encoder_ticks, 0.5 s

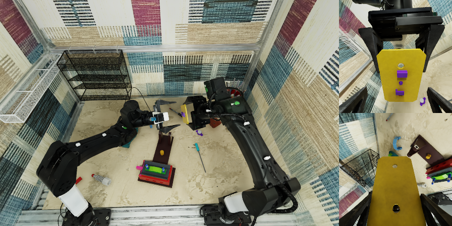R joints 17 80 96 -64 -22 95, 319 -143 333, 46 53 -71, -77 -14 -62, 80. L joints -38 100 69 32 43 40, 332 -93 319, 17 -99 2, -75 -14 -65, 93. Camera -122 -65 881, 63 0 -77, -3 -100 -2
2244,2958,3135,1318,1797,3131,80,1621,3180,2836,2411,2537,2507,93

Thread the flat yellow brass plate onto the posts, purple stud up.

2249,2955,3160,1309,1772,3137,39,1621,3180,2836,2411,2537,2507,93
